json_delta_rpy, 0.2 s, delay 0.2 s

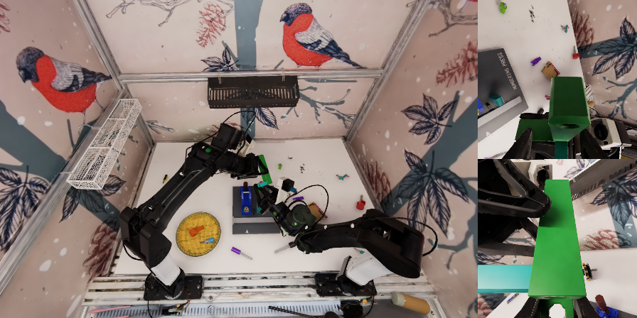R 284 -9 238, 82 56 13, 56 -71 -43, 25. L 299 -9 300, 13 -75 -65, -27 -65 71, 46. Camera -119 63 883, 64 0 -77, -2 -100 -1

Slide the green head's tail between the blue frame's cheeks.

{"right": {"position": {"x": 0.2, "y": 0.3, "z": -1.1}, "rotation": {"roll": -0.2, "pitch": 0.2, "yaw": 0.1}, "grip": 0.00}, "left": {"position": {"x": -0.4, "y": 0.5, "z": 0.3}}}
